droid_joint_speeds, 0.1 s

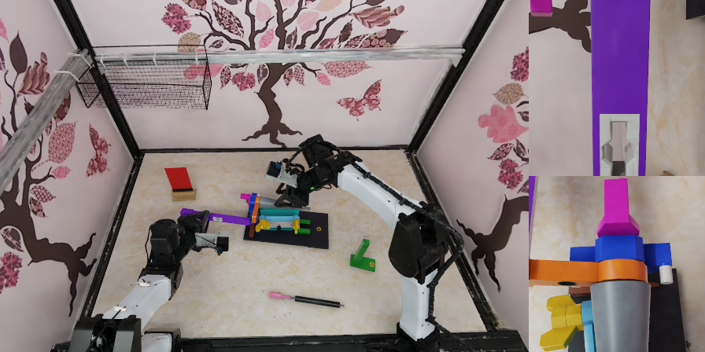R joints 28 116 104 -50 -35 -43, 385 8 175, 8 69 -72, 99 -15 -4, 44. L joints -3 67 20 28 21 94, 343 230 142, 87 -39 -31, -31 8 -95, 18. Camera -126 64 894, 64 -1 -77, -3 -100 0

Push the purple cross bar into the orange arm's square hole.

[0.00, 0.00, 0.00, 0.00, 0.00, 0.00, 0.51, -0.02, -0.01, 0.01, -0.04, -0.03, 0.00, 1.00]
